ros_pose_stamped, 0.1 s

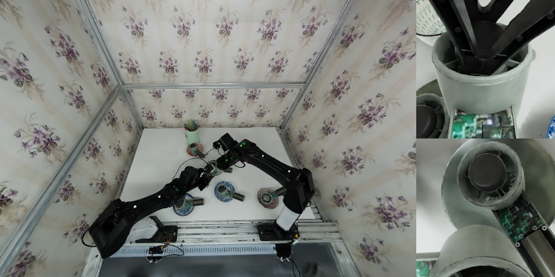R 298 -28 174, 22 28 -94, 58 -81 -11, 31. L 257 38 150, 58 -68 -45, -81 -57 -17, 36. Camera -122 58 896, 65 -2 -76, -2 -100 1
right_pose: {position: {x: 0.2980, y: -0.0278, z: 0.1742}, orientation: {x: -0.940, y: -0.290, z: -0.147, w: 0.103}}
right_gripper: {position: 0.0306}
left_pose: {position: {x: 0.2571, y: 0.0376, z: 0.1499}, orientation: {x: 0.735, y: -0.432, z: 0.494, w: 0.173}}
left_gripper: {position: 0.0357}

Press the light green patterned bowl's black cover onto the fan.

right_pose: {position: {x: 0.2961, y: -0.0342, z: 0.1845}, orientation: {x: -0.941, y: -0.291, z: -0.143, w: 0.091}}
right_gripper: {position: 0.0000}
left_pose: {position: {x: 0.2570, y: 0.0328, z: 0.1623}, orientation: {x: 0.719, y: -0.430, z: 0.514, w: 0.186}}
left_gripper: {position: 0.0000}
